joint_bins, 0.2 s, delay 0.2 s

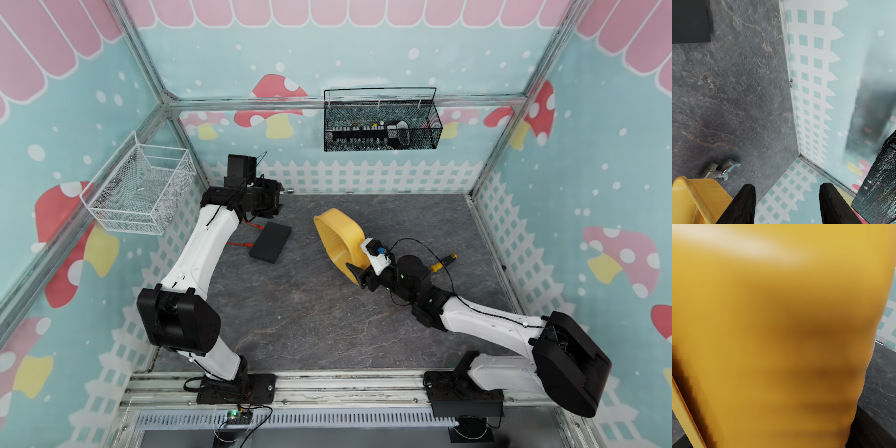R joints 44 72 32 27 0 -5, 290 -28 209, 71 67 -23, 70 -71 9, 68. L joints -8 93 95 -45 14 -87, 443 198 296, 66 -34 -66, 66 -13 74, 42. Camera -124 44 880, 62 -1 -78, -1 -100 0

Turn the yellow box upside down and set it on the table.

144 134 130 126 148 90 170 128 128 127 128 128 128 116
